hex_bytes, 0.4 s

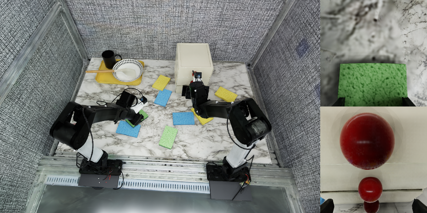R 188 780 630, 4 42 91, 100 1 -5, 91. L -123 880 495, 35 87 36, 70 1 -71, 57. Camera 900, 0 84 54, 100 0 0

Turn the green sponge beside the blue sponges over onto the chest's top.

8658165AF8FC7DBB01000A0B86A6F161C8E3629D50
